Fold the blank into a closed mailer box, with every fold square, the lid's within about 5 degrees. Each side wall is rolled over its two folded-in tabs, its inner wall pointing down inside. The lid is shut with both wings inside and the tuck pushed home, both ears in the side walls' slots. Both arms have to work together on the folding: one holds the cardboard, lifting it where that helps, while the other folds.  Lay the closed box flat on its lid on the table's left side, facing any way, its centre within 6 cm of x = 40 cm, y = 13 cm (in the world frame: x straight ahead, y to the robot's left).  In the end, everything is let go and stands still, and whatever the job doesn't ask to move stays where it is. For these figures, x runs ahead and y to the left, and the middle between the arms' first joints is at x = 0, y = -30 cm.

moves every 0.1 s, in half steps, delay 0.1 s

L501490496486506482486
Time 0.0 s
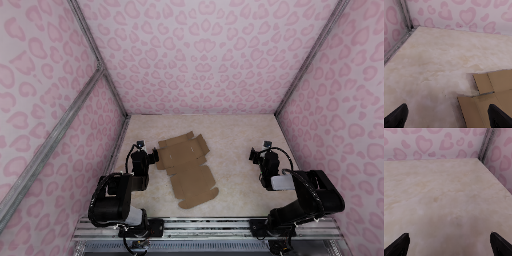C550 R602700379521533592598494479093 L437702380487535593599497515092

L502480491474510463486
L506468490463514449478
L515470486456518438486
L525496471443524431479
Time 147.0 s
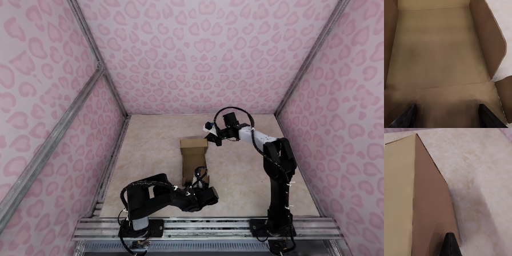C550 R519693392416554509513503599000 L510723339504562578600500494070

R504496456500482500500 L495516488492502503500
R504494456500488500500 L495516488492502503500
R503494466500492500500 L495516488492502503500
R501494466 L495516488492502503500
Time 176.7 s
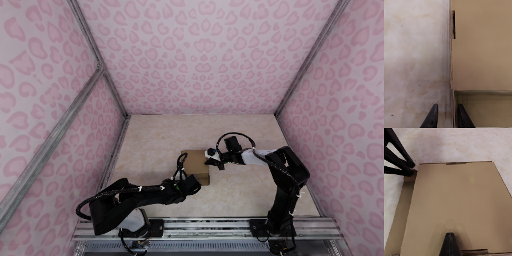C550 R520708361414550500501501600000 L488716341496574567600502504023

R507514501498504493500 L494494500
R507514501498504493500
R506514500498504493500
R507514501498504493500 L498504496
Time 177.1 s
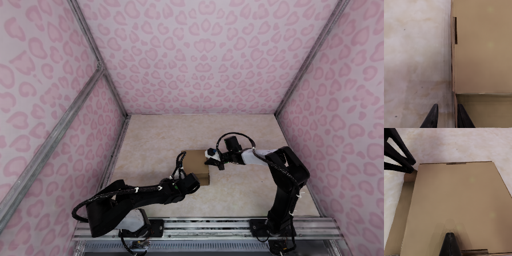C550 R520708361414550500501501600000 L487715341497574567600501504023

R507514501498504493500 L498504496
R507514501498504493500 L500504497
R507514501498504493500
R507514501498504493500
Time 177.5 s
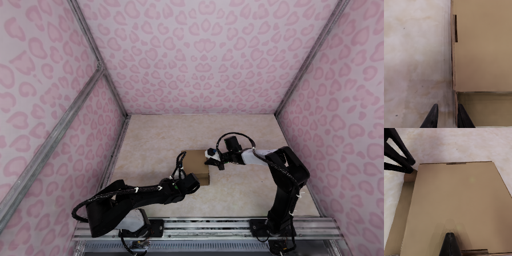C550 R520708361414550500501501600000 L487715341496575567600502504023

R507514501498504493500
R507514501498504493500
R507514501498504493500
R507514501498504493500
R507514501498504493500
R507514501498504493500
R506514500498504493500 L499500502
R507514501498504493500 L496500502
R507514501498504493500 L494498500
R507514501498504493500 L494498500
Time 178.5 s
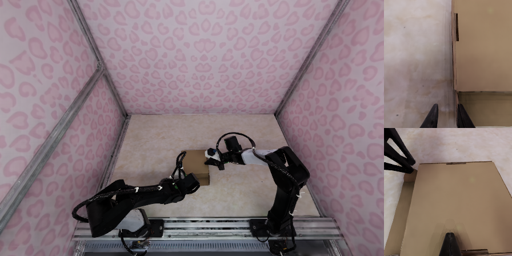C550 R520708361414550500501501600000 L487715341496575566600502504023

R507514501498504493500 L496498499
R507514501498504493500 L496498499
R506514500498504493500 L496498499
R507514501498504493500 L496498499
R507514501498504493500 L501498498
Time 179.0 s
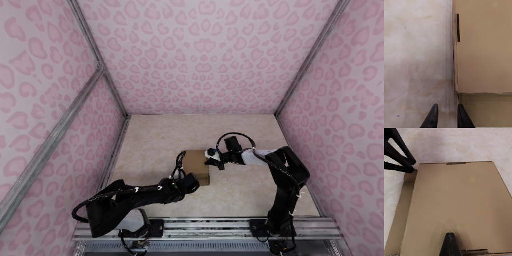C550 R520708361414550500501501600000 L486715341496575566600502504023

R507514501498504493500 L508500499
R507514501498504493500 L514500499
R507514501498504493500 L518500500
R507514501498504493500 L516500500
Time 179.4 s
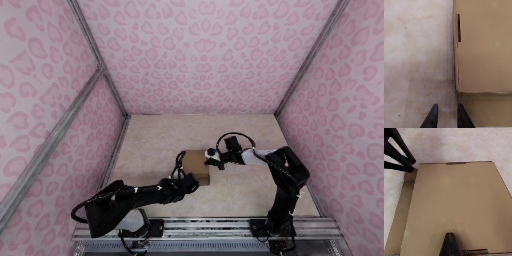C550 R520708361414550500501501600000 L486715341496575566600502504023

R507514501498504493500 L517496502
R507514501498504493500 L514494505
R507514501498504493500 L514494505
R507514501498504493500 L512494505
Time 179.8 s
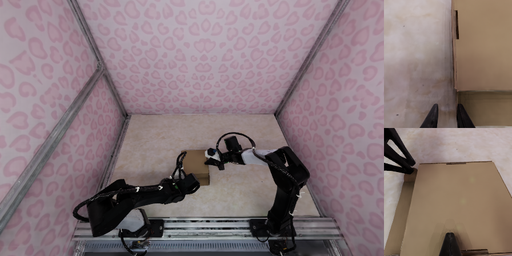C550 R520708361414550500501501600000 L487716340496575566600503503023

R507514501498504493500 L513494503
R506514500498504493500 L510494504
R506514500498504493500 L506496502
R507514501498504493500
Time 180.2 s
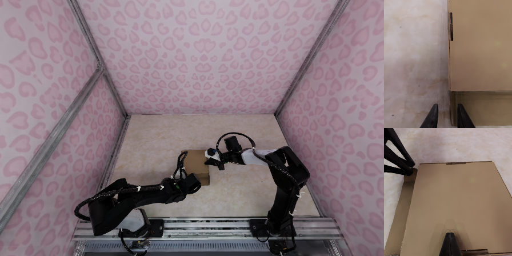C550 R520708361414550500501501600000 L488715341497575566600501503023

R507514501498504493500
R507514501498504493500
R506514500498504493500
R507514501498504493500
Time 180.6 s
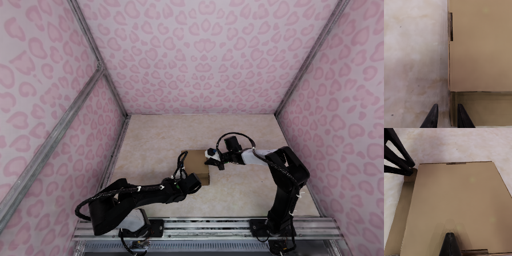C550 R520708361413550500501501600000 L488715341496575566600502504023

R507514501498504493500 L497484503
R507514501498504493500 L499470504
R506514500498504493500 L499456507
R507514501498504493500 L498448509
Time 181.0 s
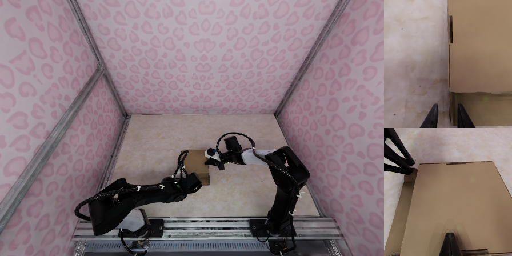C550 R520708361413550500501501600000 L489712341496575566600502504023

R507514501498504493500 L493464520
R507514501498504493500 L489482533
R507514501498504493500 L487498542
R507514501498504493500 L496502547496504502500
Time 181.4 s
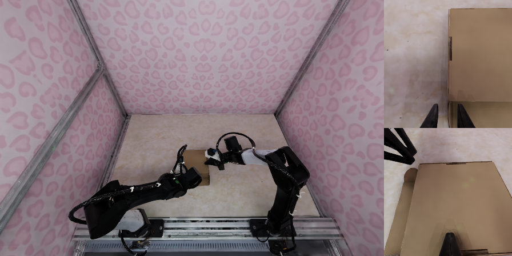C550 R520708361413550500501501600000 L487708346494574567600502507023

R516486500498504493500 L506512532496508499500
R526458501498504493500 L513518519498508496500
R525456498498504493500 L516516506497508495500
R529454483498518499507 L508522499497508495500
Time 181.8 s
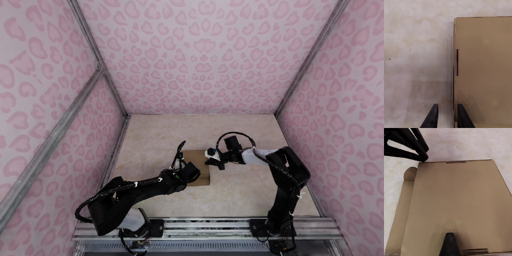C550 R522708361416555501503503600000 L488709350493574567600503506023

R527450473502530507507 L501528493495506496500
R526448461505542512510 L497526492497506497500
R518436473510546519507 L497522492496504499500
R505412491520548526508 L500516494496504499500
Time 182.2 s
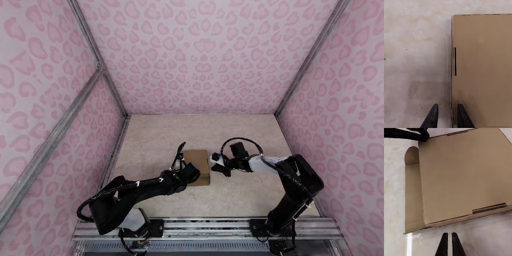C550 R532712352423563513523509597009 L488710350494574567600502506023

R497400500526550528505 L498516493496504499500
R498402499526550528508 L498516493496504499500
R500406497525550530506 L498516493496504499500
R490416496523552528506 L497516492494504500500
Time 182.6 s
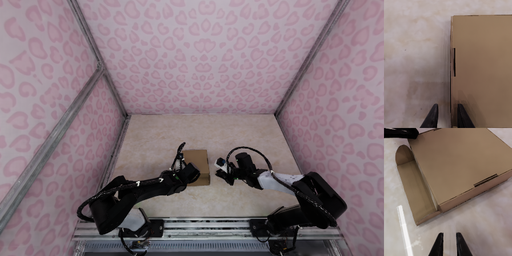C550 R536709347429562533544504589017 L488710350495573568600502505023

R479426497522552527500 L495516490494504500500
R467432498520554526500 L495516490493504502500
R469436502519558527500 L494514489493502502500
R469436502520560528500 L492514491493502502500
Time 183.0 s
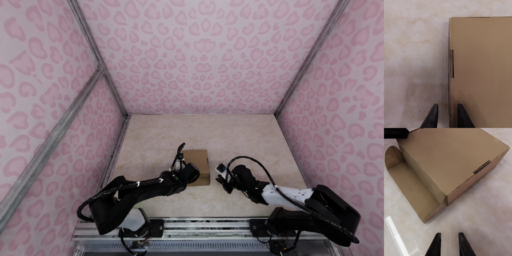C550 R535710340442562553566497575021 L488710351496572569600501505023

R472436502520562531500 L492514491493502502500
R472438502519564533506 L492514491493502502500
R474446499516564533506 L495512490495502503500
R473446497513566533505 L495512490493500505500
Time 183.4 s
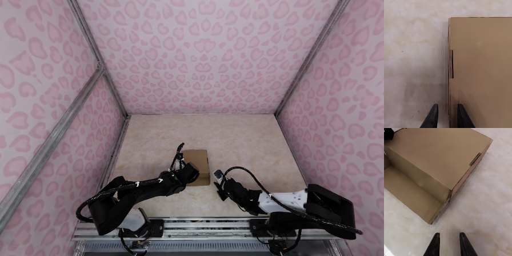C550 R534711335461559570582489556026 L488710351498573569600499504023

R466442497514566536500 L495512490493500505500
R462452498512564537500 L494512492493500505500
R466470499508560536500 L494512492493500505500
R473476503505548534500 L495512490493500505500
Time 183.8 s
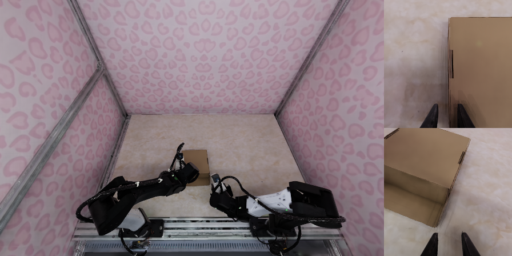C550 R531710333478554582594488533028 L488710351498573569600499504023

R475478504504538535500 L495512490493500505500
R472476505502528534500 L495512490493500505500
R465480504501522533500 L494510492493500505500
R460482503501518533500 L494512492493500505500
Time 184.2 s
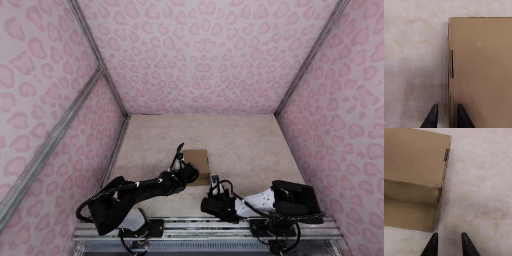C550 R531712334494550586599490513028 L488710351498573569600499504023

R456484501501518533500 L495512490493500505500
R457484500500516530500 L495512490493500505500
R457482500499514528500 L494510492493500505500
R463478500499508528500 L495512490493500505500
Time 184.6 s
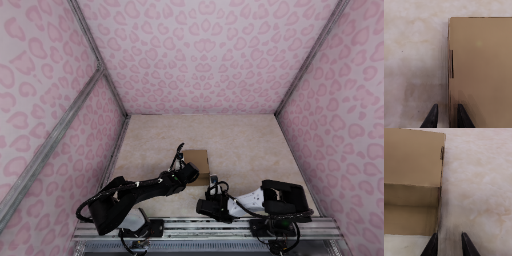C550 R529714334500549587600492505028 L488710351498573569600499504023

R466476499499504526500 L495512490493500505500
R467474498499502526500 L494512492493500505500
R466474497497502524500 L494512492493500505500
R464476498497500524500 L495512490493500505500
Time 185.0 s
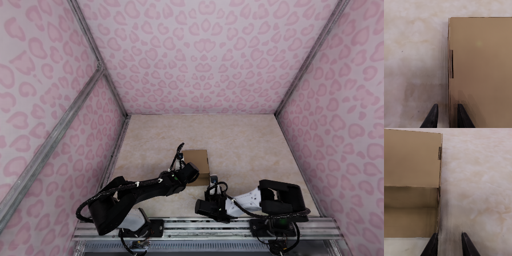C550 R530714334501549587600493502028 L488710351498573569600499504023

R463474497497500524500 L495512490493500505500
R467478498499498523500 L495512490493500505500
R473482497497498519500 L494512492493500505500
R480486498498498514500 L495510490493500505500
